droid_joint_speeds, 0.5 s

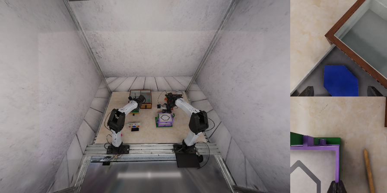R joints 18 102 84 -66 -24 -73, 317 -136 137, -3 41 -91, 100 2 -2, 4. L joints -29 111 86 -52 -33 -66, 404 189 119, 44 39 -81, 65 -76 0, 69. Camera -117 59 902, 65 -1 -76, -1 -100 0

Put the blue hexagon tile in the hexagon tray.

[0.00, 0.05, -0.24, 0.30, 0.00, 0.00, 1.00, 0.00, 0.02, -0.08, 0.11, 0.00, 0.00, 0.21]
